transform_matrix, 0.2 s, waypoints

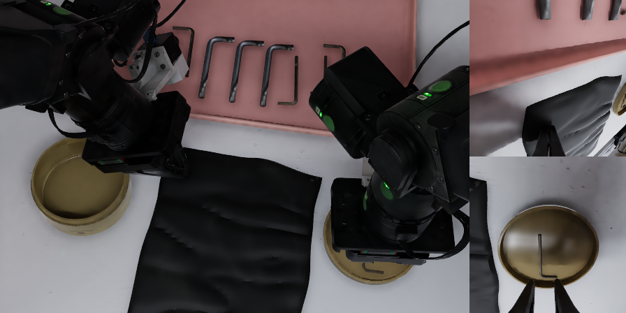R 228 -154 37, -2 -1 -100, -4 -100 1, 17. L 323 39 18, -10 -51 -85, -15 -84 52, 0. Camera 3 1 701, 44 -3 -90, -1 -100 3
right matrix: 0.999 -0.044 -0.022 0.228 -0.044 -0.999 -0.011 -0.154 -0.021 0.012 -1.000 0.037; gripper: 0.017
left matrix: 0.983 -0.155 -0.101 0.323 -0.185 -0.841 -0.509 0.039 -0.006 0.519 -0.855 0.018; gripper: 0.000

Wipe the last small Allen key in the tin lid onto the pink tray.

right matrix: 0.999 -0.054 -0.001 0.236 -0.054 -0.999 -0.003 -0.149 -0.001 0.004 -1.000 0.017; gripper: 0.018
left matrix: 0.983 -0.152 -0.106 0.321 -0.184 -0.854 -0.486 0.043 -0.017 0.497 -0.868 0.014
